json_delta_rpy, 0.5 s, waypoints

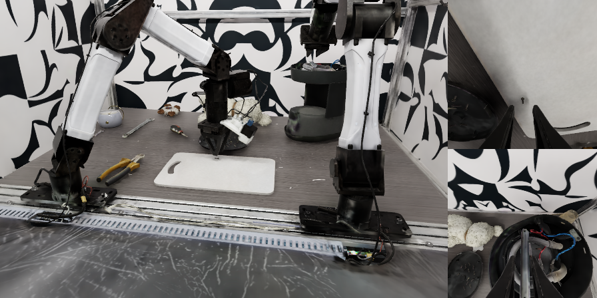R 515 -252 286, 73 4 -68, 6 -100 0, 22. L 262 12 41, 2 -1 -100, -94 34 -3, 25. Camera -550 -138 393, 91 15 -39, 16 -99 0

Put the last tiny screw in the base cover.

{"right": {"grip": 0.24}, "left": {"position": {"x": 1.4, "y": 3.3, "z": -15.8}, "rotation": {"roll": 0.4, "pitch": 0.8, "yaw": 2.8}, "grip": 0.27}}
